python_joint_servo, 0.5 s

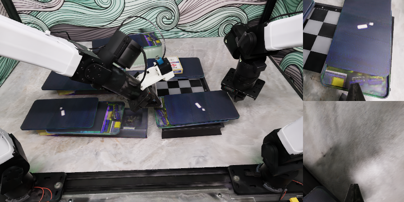R joints 11 77 41 -42 10 49, 243 -286 51, 24 -13 -96, -63 -78 -6, 0. L joints -52 89 46 -7 15 17, 201 -32 87, 17 -66 -73, -97 -26 0, 0. Camera -218 -13 508, 71 -1 -70, -3 -100 -2
right.servo_j([0.190, 1.342, 0.711, -0.734, 0.170, 0.861])
right.gripper.move(0.000)
left.servo_j([-0.910, 1.553, 0.811, -0.124, 0.269, 0.290])
left.gripper.move(0.000)

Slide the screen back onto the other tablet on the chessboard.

right.servo_j([0.278, 1.347, 0.718, -0.751, 0.192, 0.949])
left.servo_j([-0.910, 1.553, 0.810, -0.124, 0.269, 0.290])
